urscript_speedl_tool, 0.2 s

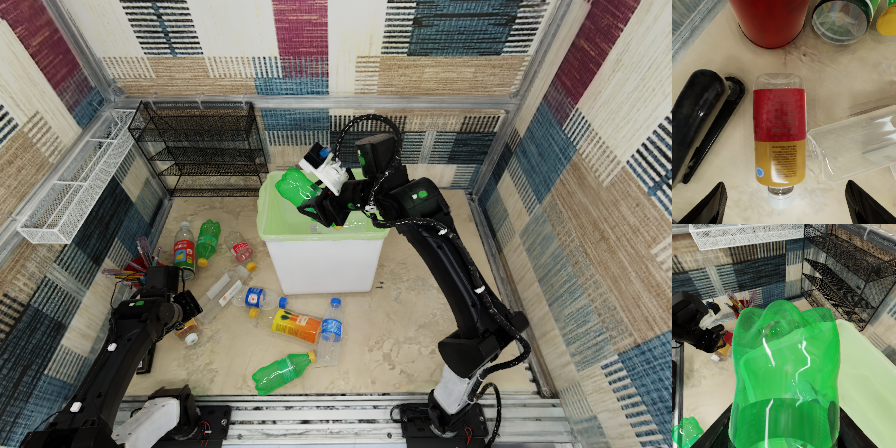R -52 499 452, -82 45 35, 40 0 92, 61. L -409 809 326, -27 90 33, 76 -1 65, 78. Camera 914, 0 79 61, 100 0 0

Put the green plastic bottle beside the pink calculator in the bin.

speedl(in_tool([-0.058, 0.191, 0.091, 0.29, -0.04, 0.44]), a=5) # right
rq_move(172) # right
speedl(in_tool([-0.002, -0.001, 0.000, -0.01, -0.01, -0.01]), a=5) # left
rq_move(43) # left
